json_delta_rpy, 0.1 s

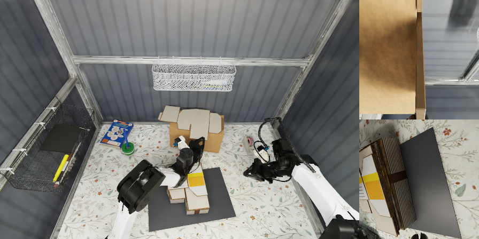R 300 -213 171, 24 56 -79, -14 -79 -60, 0. L 475 -27 174, 88 -47 0, 0 -1 100, 3. Camera -84 62 902, 69 3 -72, 4 -100 0

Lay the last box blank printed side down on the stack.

{"left": {"position": {"x": -0.1, "y": 0.4, "z": 3.0}, "grip": 0.00}}
